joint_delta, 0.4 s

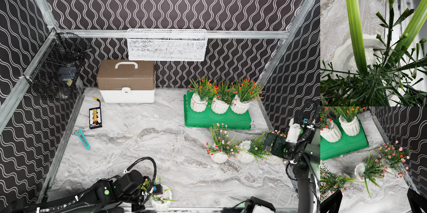R joints -22 45 65 -65 0 0, 200 -386 279, 65 -26 -71, -37 -93 0, 99. L joints -62 43 12 -18 17 17, 64 87 52, 5 -69 -73, -100 -9 2, 99. Camera -129 61 894, 63 0 -77, 1 -100 1

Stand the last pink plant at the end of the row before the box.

R500500500500500500501 L446654512678443449501
